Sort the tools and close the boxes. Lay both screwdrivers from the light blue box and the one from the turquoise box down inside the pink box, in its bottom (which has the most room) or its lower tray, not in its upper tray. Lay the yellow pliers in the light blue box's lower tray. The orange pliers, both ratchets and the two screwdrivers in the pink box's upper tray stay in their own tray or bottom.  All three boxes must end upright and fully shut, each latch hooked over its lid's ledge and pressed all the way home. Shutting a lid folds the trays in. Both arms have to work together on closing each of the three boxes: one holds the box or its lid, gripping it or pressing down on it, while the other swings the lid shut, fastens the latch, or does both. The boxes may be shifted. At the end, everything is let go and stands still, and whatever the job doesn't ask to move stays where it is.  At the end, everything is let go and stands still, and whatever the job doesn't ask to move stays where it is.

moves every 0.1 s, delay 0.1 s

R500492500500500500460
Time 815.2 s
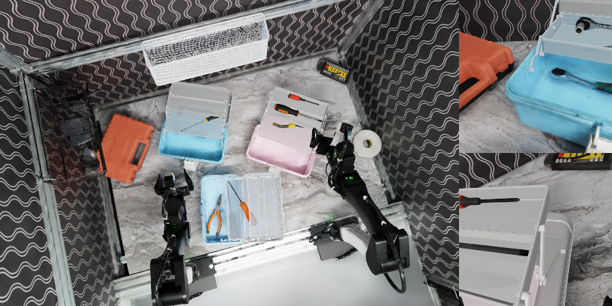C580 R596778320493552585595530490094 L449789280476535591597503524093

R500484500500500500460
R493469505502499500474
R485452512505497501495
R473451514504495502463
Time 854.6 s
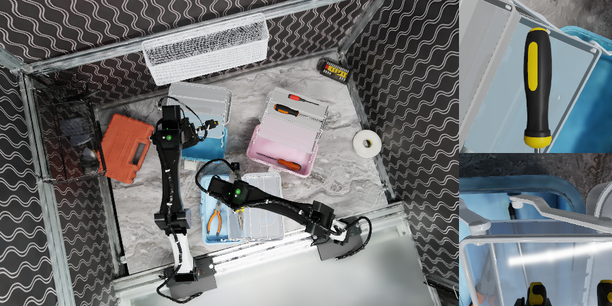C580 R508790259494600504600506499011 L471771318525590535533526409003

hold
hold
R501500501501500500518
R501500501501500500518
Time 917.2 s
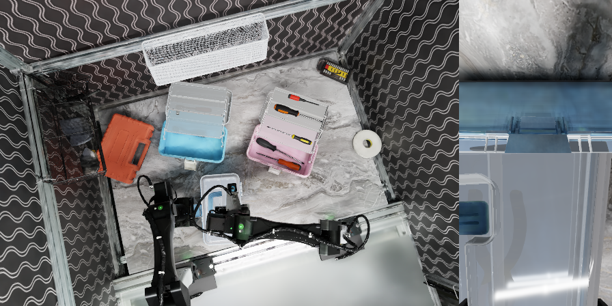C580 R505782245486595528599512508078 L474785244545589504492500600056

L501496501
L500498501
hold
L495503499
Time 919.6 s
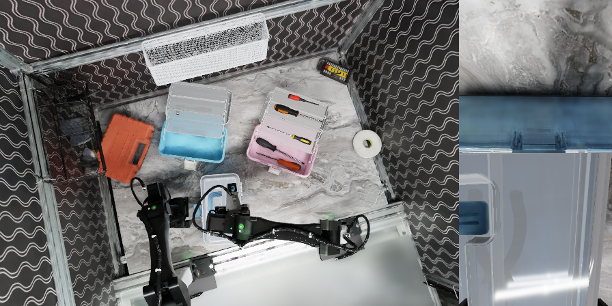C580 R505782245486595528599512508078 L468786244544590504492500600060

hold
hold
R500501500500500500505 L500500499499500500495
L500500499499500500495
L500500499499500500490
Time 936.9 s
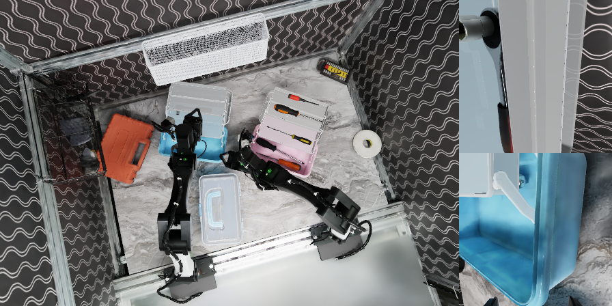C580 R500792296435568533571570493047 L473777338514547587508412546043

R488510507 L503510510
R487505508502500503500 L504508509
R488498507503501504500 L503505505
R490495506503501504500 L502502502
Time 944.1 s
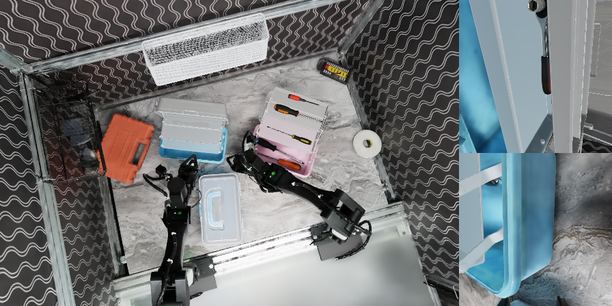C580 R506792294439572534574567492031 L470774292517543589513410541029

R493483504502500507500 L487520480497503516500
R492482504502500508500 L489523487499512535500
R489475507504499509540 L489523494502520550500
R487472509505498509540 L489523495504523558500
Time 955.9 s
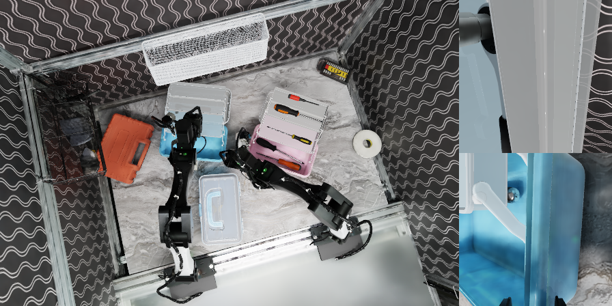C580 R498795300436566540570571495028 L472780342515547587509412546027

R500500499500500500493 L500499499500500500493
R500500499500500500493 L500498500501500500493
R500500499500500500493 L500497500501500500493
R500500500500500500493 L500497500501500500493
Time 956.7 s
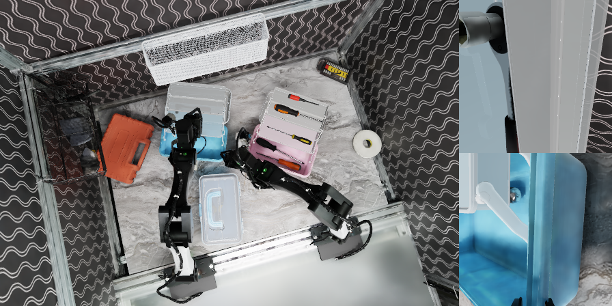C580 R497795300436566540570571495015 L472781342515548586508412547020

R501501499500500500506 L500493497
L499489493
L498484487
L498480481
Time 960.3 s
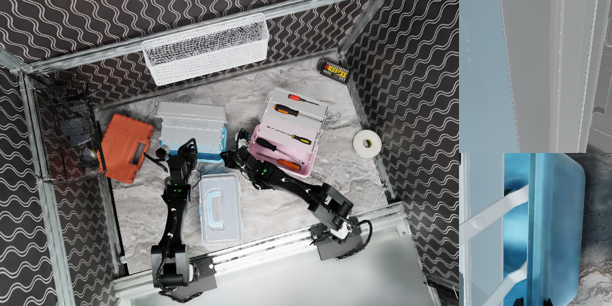C580 R497794300436565540570571496013 L469777310516548586508413548020

L501497502
L501497502
L501497502
R500501500500500500519 L500499500
R500501500500500500519 L500501497
R504494497500500501512 L499504494501499500514
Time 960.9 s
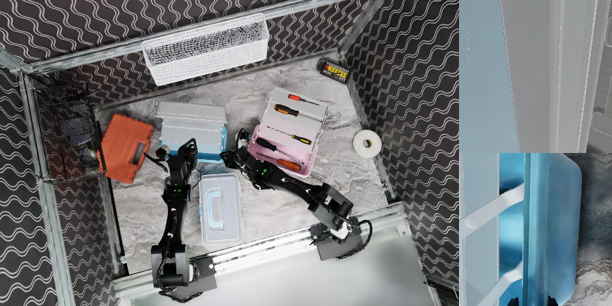C580 R498796299437567539571570495025 L469777310516548586508412548020

R506485496 L498507491501499500509
R513477491502500503500 L496508483500497499505
R519471487501500503500 L491511476499495498500
R517472488501500503500 L489510467498494497500
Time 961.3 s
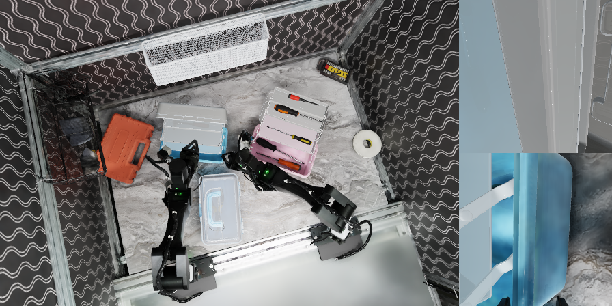C580 R501794297438568539572569495031 L471777306519546587513411544030

R512475492501500503500 L487510464497494496500
R505480497502500504500 L488509473496494496500
R501484500502500504500 L487508478496493496500
R498486502502500505500 L486509480496493496500
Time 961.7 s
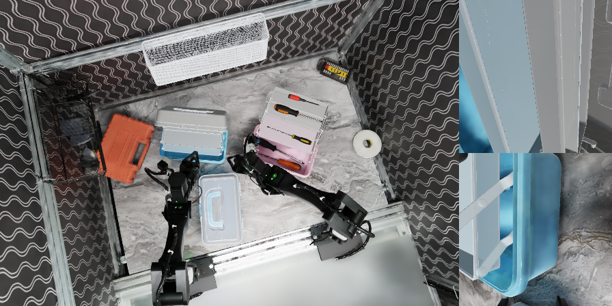C580 R506791294439570538573568494031 L472777297520545587515411542030

R496485503502500505500 L486512478495493495500
R496485504503500506500 L486512480495493495500
R496484504503500506500 L487512487495493495500
R496485504503500506500 L488513489495493495500
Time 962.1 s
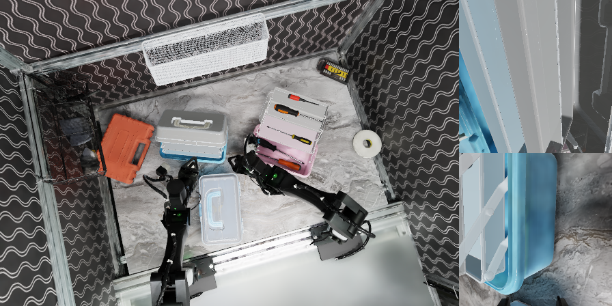C580 R507791293439570538574567494031 L471776291520544588515410542030

R495486504502500505500 L488513489494493495500
R495491503502500504500 L487513488494492496500
R496496501 L487511488495492496500
R498498500 L487513487494492496500
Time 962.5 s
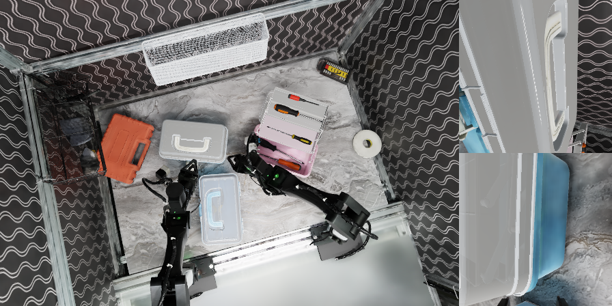C580 R506787294436566539571570496031 L471776289520543588515410541030

L487516488493492495500
L487516491493492495500
L488516493493492495500
L488516494493492495500
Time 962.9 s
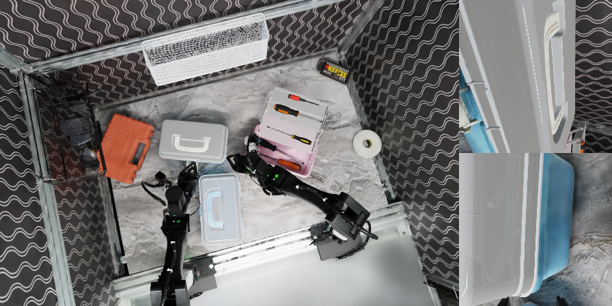C580 R506787295436566540570571496031 L471776286520543588515410540030

L488516495493492495500
L488515495493493495500
L488515495493493495500
L490514496493493495500
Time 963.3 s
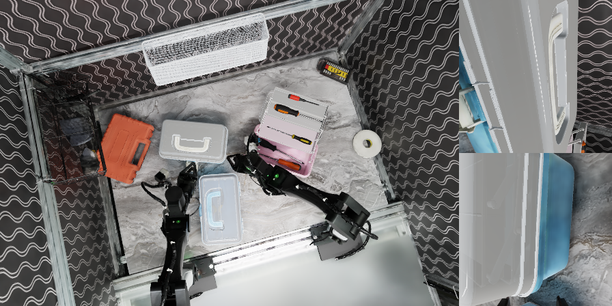C580 R506787295436566540570571496031 L470776286519543588515410541030

L494512497494495496500
L497508498496496497500
L497506499498497499500
L498504500
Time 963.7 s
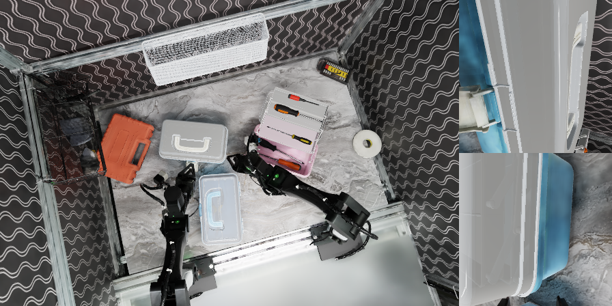C580 R506787295436566540570571496031 L468778285517546587509411546030

L499503501
hold
hold
L501498501
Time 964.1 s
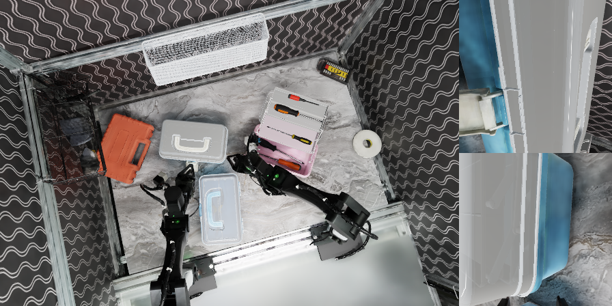C580 R506787295436566540570571496031 L468780285516548586508412547030

L501497501
L501497501
L501497501
L501497501
L501498501
L501498501
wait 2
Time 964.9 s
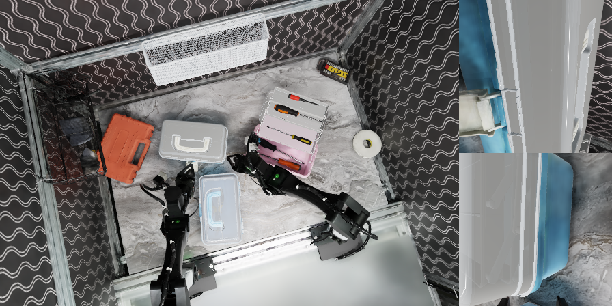C580 R506787295436566540570571496031 L467780285516547587508412546030

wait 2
R496493503502499501500 L500500500504510519500
R493485505504498502500 L500500500507520538500
R488471510507496504500 L500500500510526549500
R483459515511494506500 L501500500510528553500
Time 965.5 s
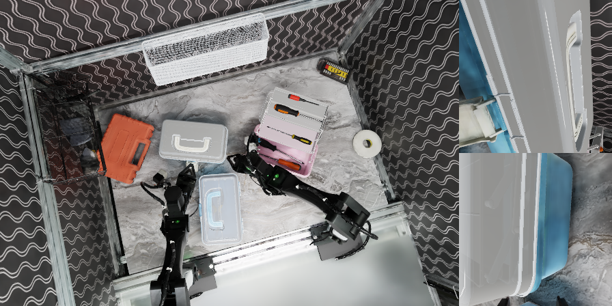C580 R506787295436566540570571496031 L468779285516547587529414541030

R481453517513493507500 L501500500509525547500
R481451520515492506540 L501500500509524546500
R482451522517491505540 L501500500509524546500
R482452523518490504540 L501500500509524546500
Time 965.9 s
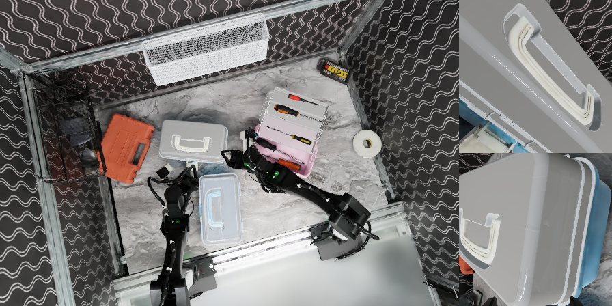C580 R500774299429557543566575509070 L468780285516547587577439519030

R481458524520487501523 L501500500510527552500
R479466524521484498514 L500500500511531558500
R475479522521481494500 L495497500509523546537
R473495519520479491500 L489495501506514531537
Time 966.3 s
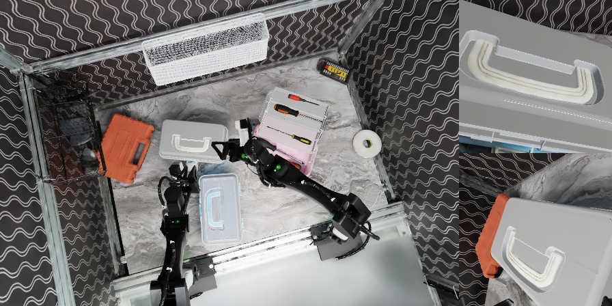C580 R496759306423546545561574529092 L468780285516547587597477495037

R474509515519478489500 L477495498503507519521
R475514513519477488500 L468497495500504514500
R476513513519477489500 L468504486496507509500
R476511513520477491500 L475510479494511506500
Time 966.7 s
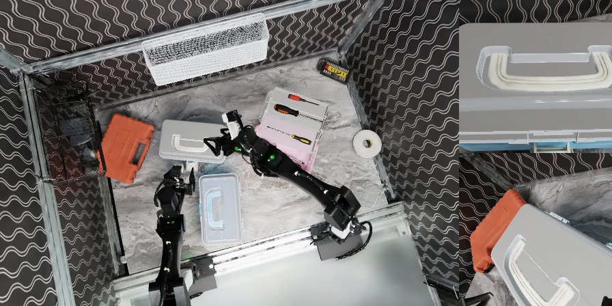C580 R489758311419545538559562553092 L460781283510548587599500488066

R478511512520477492500 L488511477494514503500
R479513512520477492500 L497511477494515500500
R480515511520477493500 L505508480495514498500
R481517511521476494500 L507506482496512497500
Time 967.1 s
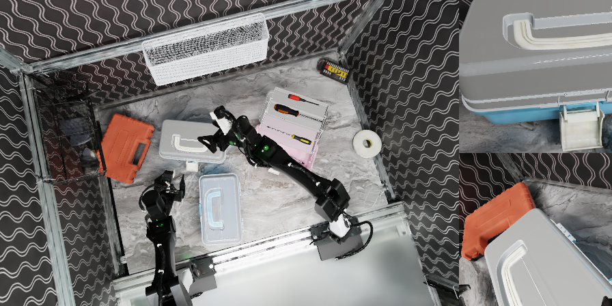C580 R482758315415543530549546574092 L452786277514554583598503481066

R483519510521476494500 L508502488498509497500
R483520509521476495500 L508500492499506497500
R485524507519477495500 L507498495499504497500
R486528505518477495500 L506498495499503497500
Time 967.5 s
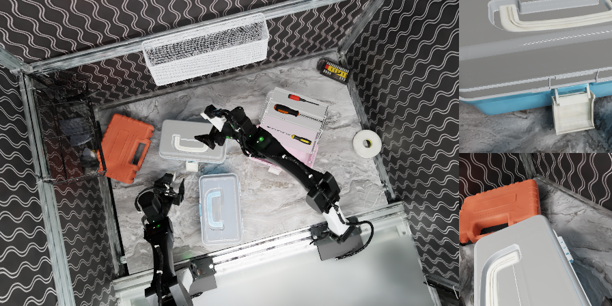C580 R478760319412542521534527590092 L452787275519556581597503475066

R490532502514480495500 L506498496499502497500
R493533500509484496500 L505497496500502497500
R495532498505488496500 L504497497500502497500
R495527499504490497500 L503498498
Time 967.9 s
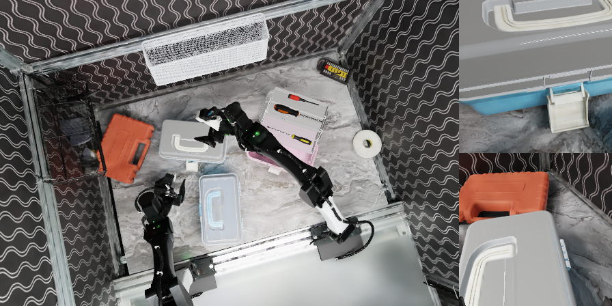C580 R475765320411543512519514597092 L453787274521556580596502473066

R495522500503492498500
R496521501502493499500
R497521501501494499500
R497523501500495498500 L499499501
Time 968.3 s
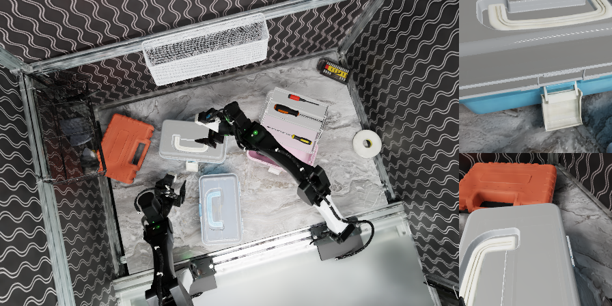C580 R475768319411544508513510599092 L454787273524556579596500472066

R497523501499495498500 L498499501
R497520502499496499500 L498499501
R498517502499497499500 L499499501
R498516502499497499500 L499499501
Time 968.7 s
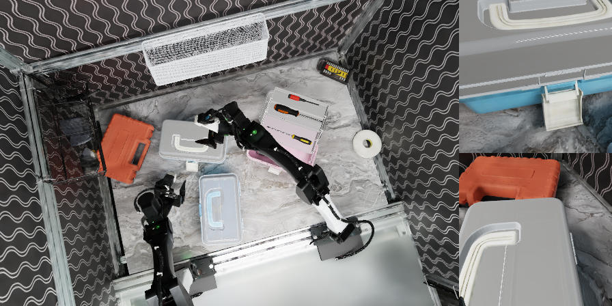C580 R475771319411545506511509599092 L454787273523556579596500472066

R498515502 L500498501
R498515502 L500499501
R498515502
R499514502
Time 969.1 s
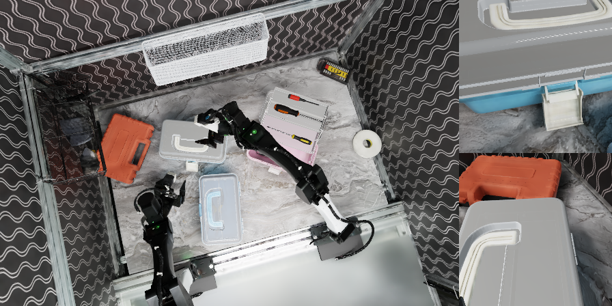C580 R474771319411546505510509599092 L454787273523556579596500472066

R499509501
hold
R499496499
R499496499
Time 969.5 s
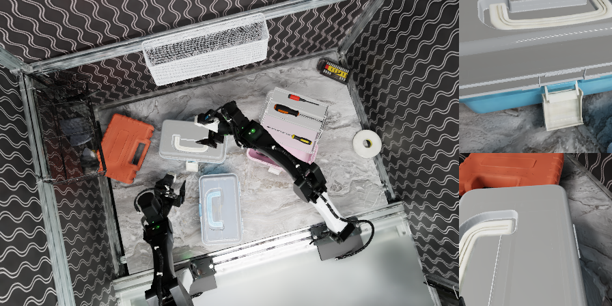C580 R474775319412547503509510599092 L454787273523556579596500472066

R500497500
R500497500
R500497500
R500498500
R500498500
R500498500
R500498500
R500503500
R500509500
R500515500
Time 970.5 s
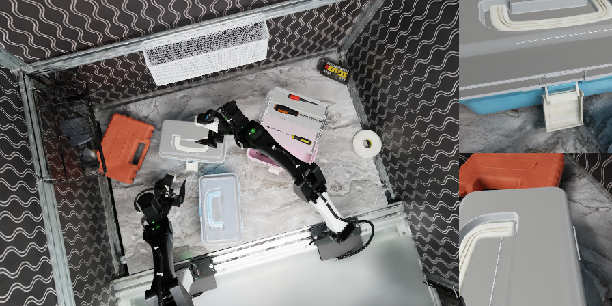C580 R474775319411546503509510599092 L454787273523556580596500472066

R500520500
R499518500
R499517500
R499514500500501500494
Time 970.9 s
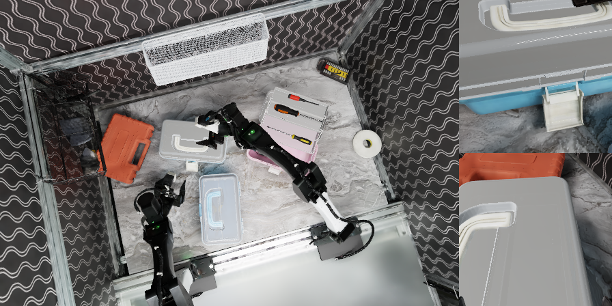C580 R474779319411546503509510599092 L454787273523556580596500472066

R500513500499501500494
R501513499498501499488
R502514498497500498488
R502515497497500497488
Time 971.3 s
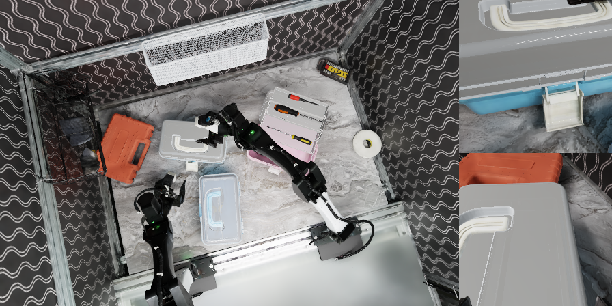C580 R473779320410543505508507599078 L454787273523556580596500472066

R503515497496501497488
R503515498496502496490
R503515498496502496494
R503515498496501496494
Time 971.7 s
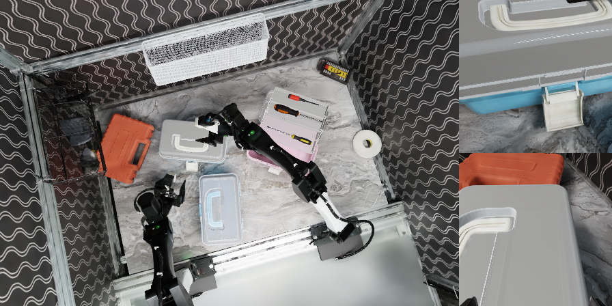C580 R473779320410543504507506600075 L454787273523556580596500472066

R502514498496504496494
R502512498496506497504
R500512497496510497500
R499512497495513497500
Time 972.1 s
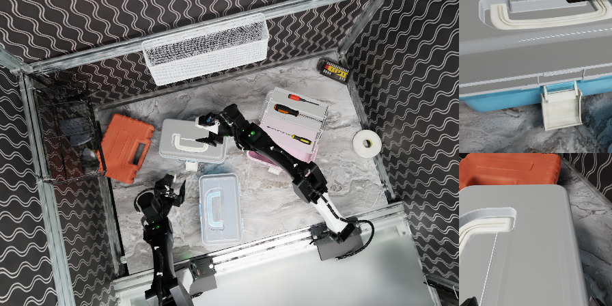C580 R474779320410543508511506599075 L454787274523556580596500472066

R496512496495514497500
R494512494495514497500
R494512493495511498500
R494512493495509498500
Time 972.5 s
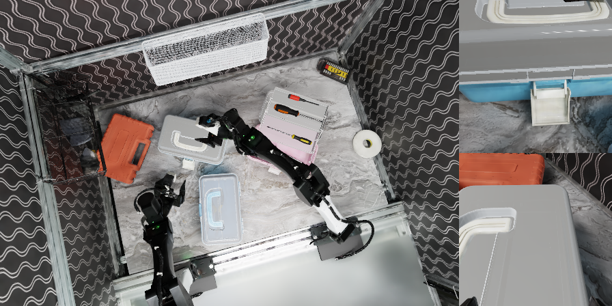C580 R474779321411542517522506597075 L454787274523556580596500472066

R495512493495506498500 L500506504
R495512493495504497500 L501513508
R496512492495503497500 L501519510
R496512492495502498500 L503522509
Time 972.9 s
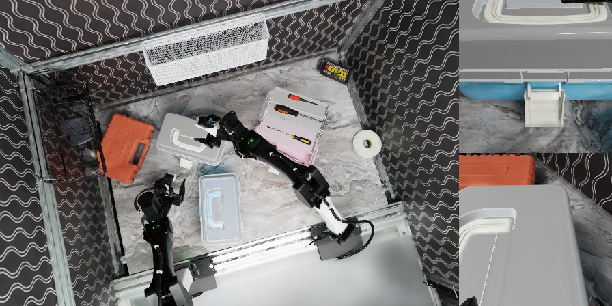C580 R473779321412542522527506596075 L453788275523555580596501472066

R497512492495501498500 L502519506
R498511493495500498500 L502517504
R500511494495499497500 L502517502
R500511494495499497500 L503517499
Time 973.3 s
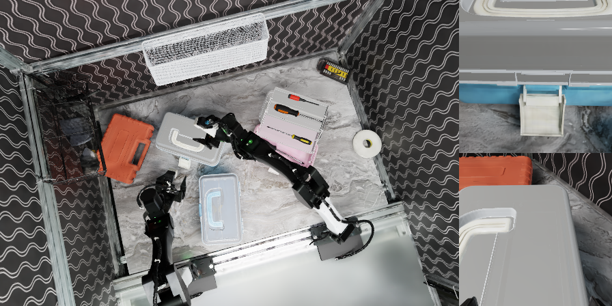C580 R472779321413542524530506595075 L453791278522554581596502472066

R500511494496499498500 L504518498
R499510494496499498500 L505519497497499499500
R500510494496499498500 L505521496497499498500
R500510494496499498500 L505520495496499498500
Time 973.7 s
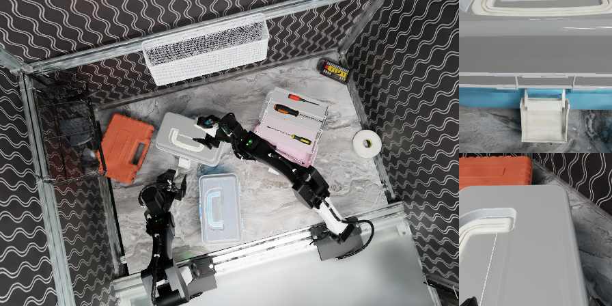C580 R472779321413542524530506595075 L454793280522554581596503472066

R500510494496499498500 L503517494497499498500
R500510494496499498500 L503514494497500499500
R500510494496499498500 L503514493497500498500
R500510494496499498500 L503515493496500498500
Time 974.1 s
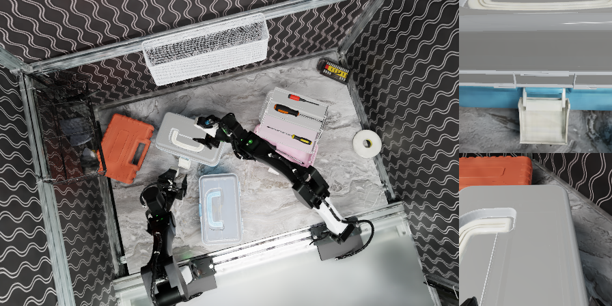C580 R472779321413542524530506595075 L454794280522553582596503473066

R500510494496499498500 L503515492496500498500
R500510494496499498500 L503513493496500498500
R500510494496499498500 L502507496
R500510494496499498500 L501502499
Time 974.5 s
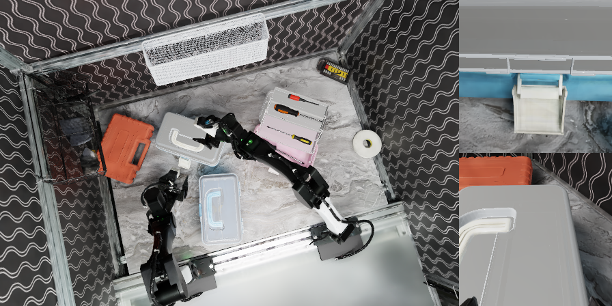C580 R472779321413542524530506595075 L454797279522555580596501473066

R500510494496499498500
R500510494496499498500
R500510494496499498500
R500510494496499498500
R500510494496499498500
R500510495495499495514 L502504506
R500511496495499493505 L504508512500501500500
